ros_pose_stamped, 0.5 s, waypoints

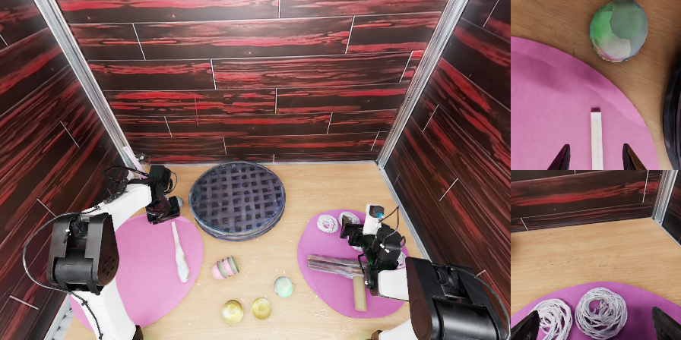R 377 -344 99, 96 -2 -26, -4 -99 -9, 94. L 410 312 65, 26 9 -96, 38 -92 2, 44. Camera -75 -27 796, 70 3 -71, 2 -100 -3
right_pose: {position: {x: 0.3769, y: -0.3440, z: 0.0995}, orientation: {x: -0.794, y: 0.044, z: -0.606, w: 0.024}}
right_gripper: {position: 0.0940}
left_pose: {position: {x: 0.4101, y: 0.3122, z: 0.0649}, orientation: {x: -0.971, y: -0.194, z: -0.139, w: 0.020}}
left_gripper: {position: 0.0439}

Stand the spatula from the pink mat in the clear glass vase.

right_pose: {position: {x: 0.3770, y: -0.3440, z: 0.0997}, orientation: {x: -0.794, y: 0.044, z: -0.606, w: 0.024}}
left_pose: {position: {x: 0.4023, y: 0.3085, z: 0.0656}, orientation: {x: -0.973, y: -0.189, z: -0.127, w: 0.026}}
left_gripper: {position: 0.0447}
